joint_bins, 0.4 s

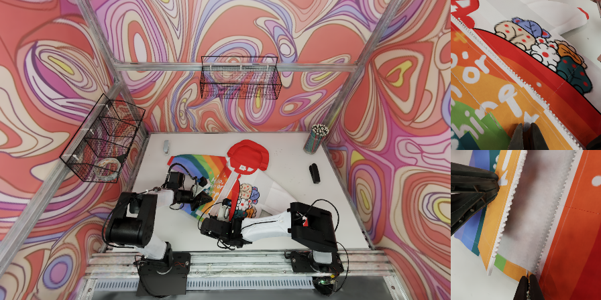R joints 80 112 63 -8 28 87, 161 117 39, 56 37 -74, -12 -85 -51, 2. L joints -7 90 32 -8 58 46, 253 133 65, 13 -86 -49, -92 -28 25, 7. Camera -126 66 878, 64 -1 -77, -1 -100 0

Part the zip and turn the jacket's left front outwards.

129 113 112 136 130 127 0 142 137 136 108 143 145 5
